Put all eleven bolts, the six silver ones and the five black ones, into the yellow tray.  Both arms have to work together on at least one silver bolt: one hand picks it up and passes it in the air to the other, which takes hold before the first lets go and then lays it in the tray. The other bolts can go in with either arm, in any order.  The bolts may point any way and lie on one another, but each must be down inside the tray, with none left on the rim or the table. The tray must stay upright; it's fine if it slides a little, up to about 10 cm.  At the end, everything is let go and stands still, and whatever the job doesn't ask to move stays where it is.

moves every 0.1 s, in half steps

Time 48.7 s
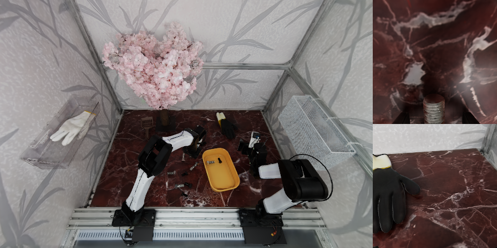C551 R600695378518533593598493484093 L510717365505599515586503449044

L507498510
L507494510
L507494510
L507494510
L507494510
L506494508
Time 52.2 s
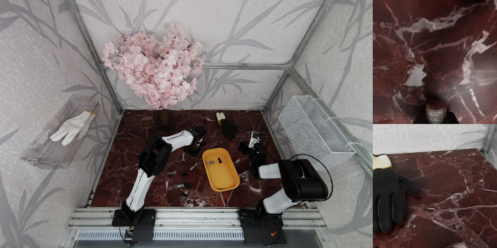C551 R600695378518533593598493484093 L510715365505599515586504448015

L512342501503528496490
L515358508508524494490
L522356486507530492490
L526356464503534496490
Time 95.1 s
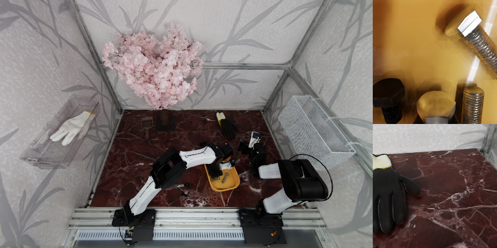C551 R600695378517533593598493484093 L542715337516599503521500402015

L505504513506498499490
L504502512
L504502512
L501502511
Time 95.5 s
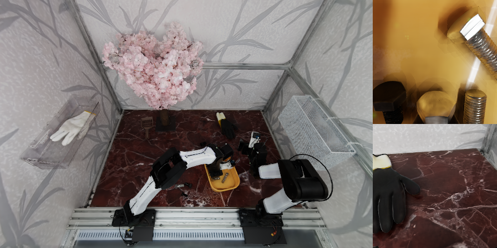C551 R600695378517533593598493484093 L542715337517598504521501402015

L502502508
L501502506
L500502504
hold
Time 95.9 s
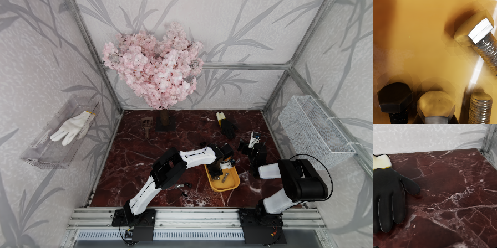C551 R600695378517533593598493484093 L542715338517598506522502402015

hold
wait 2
L500460500500500500514
L499420498500500500512
L481380494500500500510
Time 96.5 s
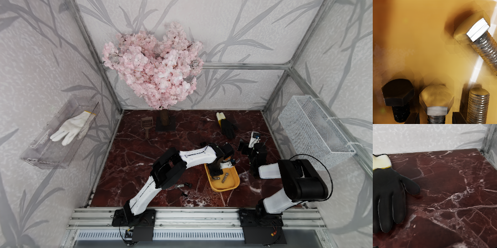C551 R600695378517533593598493484093 L543712338516598506522502402027

L461354486
L433366474
L419382470
L410410465
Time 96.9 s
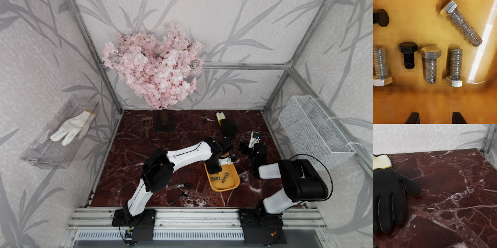C551 R600695378517533593598493484093 L536695335518598507522503402027

L427446477
L425464480
L421472478
L409468472
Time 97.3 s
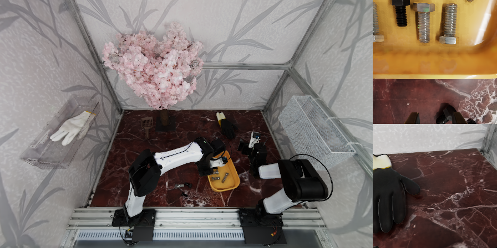C551 R600695378517533593598493484093 L523693330513599505523502403027

L434462482504504494500
L438464485504504491509
L432478481503504492509
L415488474500504496506
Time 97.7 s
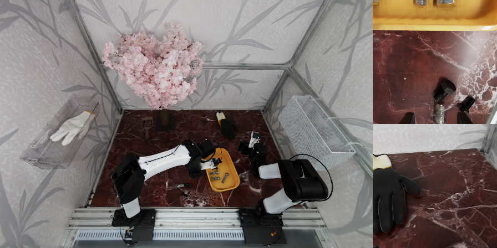C551 R600695378517533593598493484093 L512691326514599506523503403035

L436484481502504495500
L443492480501504493500
L442508478501504493500
L431522475501504493500
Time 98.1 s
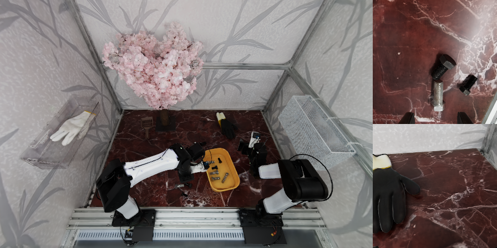C551 R600695378517533593598493484093 L500693323513599506523502403035

L447512480501504493500
L472514490502506490500
L492518497503506489500
L492528497503504492500
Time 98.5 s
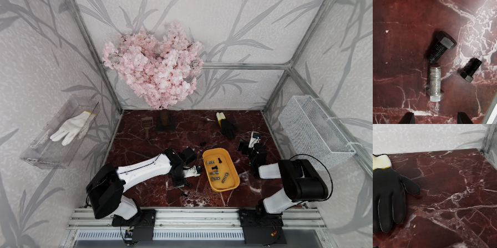C551 R600695378517533593598493484093 L494698320513599505523502403035

L493524499503504492500
L497514504503504489500
L500506504503502489500
L501502502503502489500
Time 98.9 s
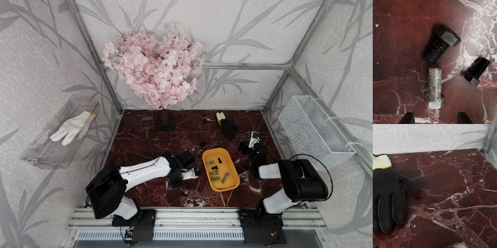C551 R600695378517533593598493484093 L492703320513599505523502403035

L500502500503504492500
L499502498503504492500
L497504499501504493500
L498500501501502493500
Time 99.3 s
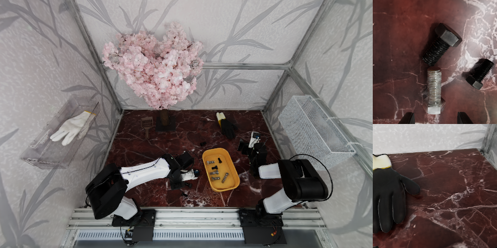C551 R600695378517533593598493484093 L492705319514599506523503403035

L501494502501502493500
L503490501501502493500
L502490499501504493500
L499490498499504494500
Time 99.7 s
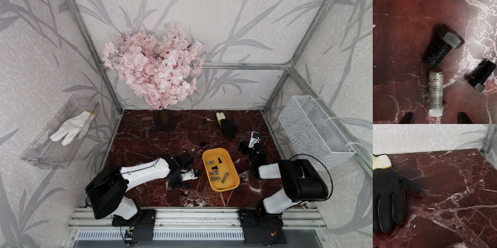C551 R600695378517533593598493484093 L492706320515599506523503403035

L499490498499504494500
L499490498
L500494496
L498498496
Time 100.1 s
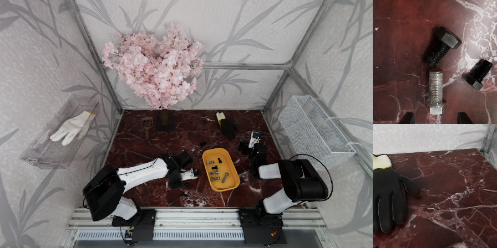C551 R600695378517533593598493484093 L492705320517598506522503402035

L498502496
hold
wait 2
L502520499501494502500
L504538498501490502500
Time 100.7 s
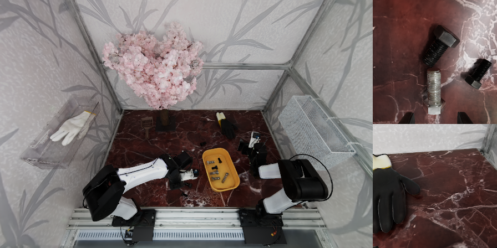C551 R600695378517533593598493484093 L492706319517598506522502402035

L504542500501490502500
L509542504501490502500
L514536511504494498500
L514534511504496498500
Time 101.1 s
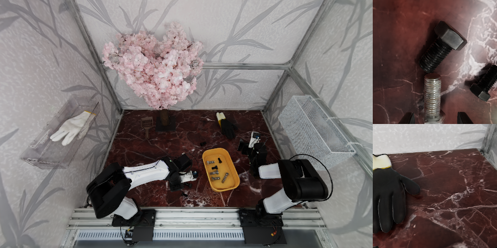C551 R600695378517533593598493484093 L491711319517598505524501403035

L513530507
L513526507
L512522505
L512522505
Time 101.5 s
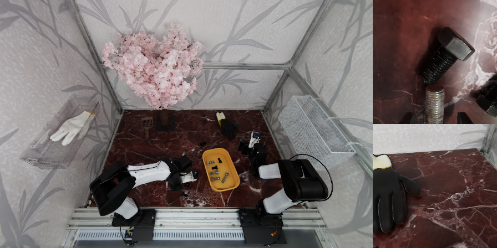C551 R600695378517533593598493484093 L492714319518598506525501403035

L512520505
L511518503
L509514504
L508510503
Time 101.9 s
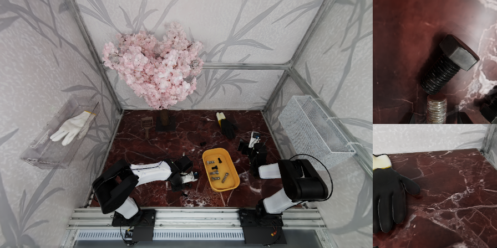C551 R600695378517533593598493484093 L493716320518598506525501403035

L505508502
L505508502
L505508502
L504506503
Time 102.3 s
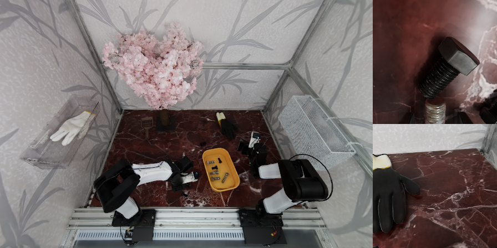C551 R600695378517533593598493484093 L493717320517598506525501403035

L502502504
L503500505503498501495
L502500504503498501495
hold
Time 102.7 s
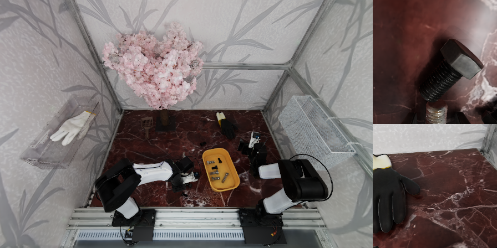C551 R600695378517533593598493484093 L493717320517598507526502403031

hold
hold
hold
L503498501500500500469
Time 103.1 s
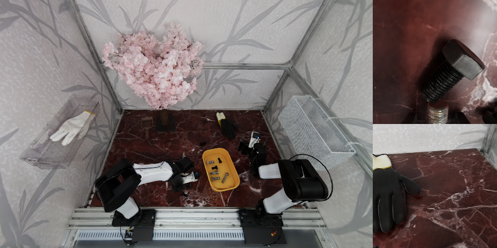C551 R600695378517533593598493484093 L493717320516598507526503404023

L503498501500500500469
L503498501500500500486
L502498499500500500486
L502498499500500500486
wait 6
L501464502499498498490
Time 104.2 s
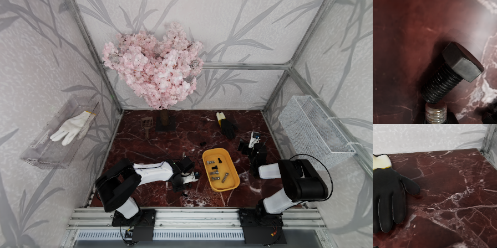C551 R600695378517533593598493484093 L494717320516598507526503404015

L504426503501496497490
L528396515504486494490
L547380521504476491490
L558406524504472494490
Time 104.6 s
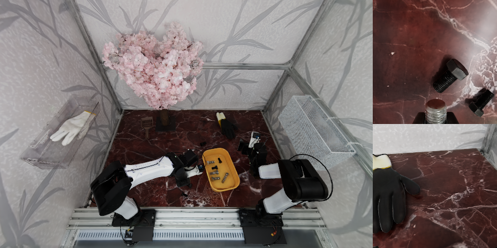C551 R600695378517533593598493484093 L501701324521597512532504405015

L556434521501470497490
L549462520497470504490
L550478524497470504490
L558476531500470500490
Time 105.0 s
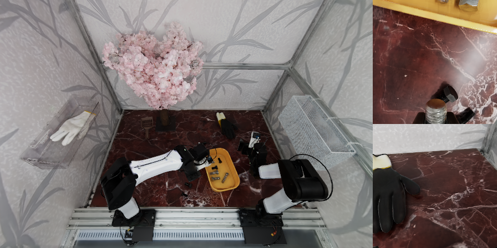C551 R600695378517533593598493484093 L512693328521597514544504410015

L565474534503472496490
L568476537503472496490
L571480538503472496490
L571484538504472498490
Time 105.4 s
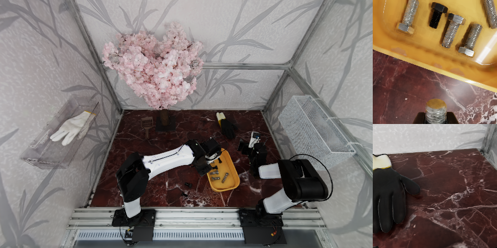C551 R600695378517533593598493484093 L523690332522596518554504416015

L571494538504472498490
L571500538505472497490
L568506537505472497490
L567520538505472497490
